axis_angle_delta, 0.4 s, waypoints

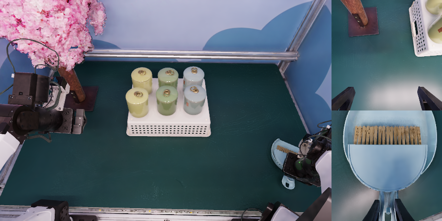R 167 -418 57, 23 -12 -97, -45 -89 0, 21. L 258 292 210, 56 -3 -83, -5 -100 0, 93. Camera -104 -6 751, 60 1 -80, 2 -100 0

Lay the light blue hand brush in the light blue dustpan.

right position: 0.1 -0.2 0.0; rotation: -0.29 -0.29 0.91 0.6; gripper: 3.8
left gripper: 9.4
